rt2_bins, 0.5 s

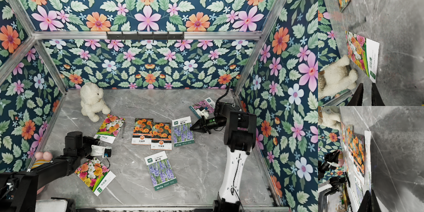R 411 -235 46, 2 87 -49, 5 -49 -87, 2. L 326 253 58, 73 -22 -64, -61 19 -77, 15. Camera -118 -56 885, 63 0 -77, 0 -100 0

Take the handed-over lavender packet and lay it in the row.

0 128 128 126 128 128 128 255 128 130 127 128 128 129 213
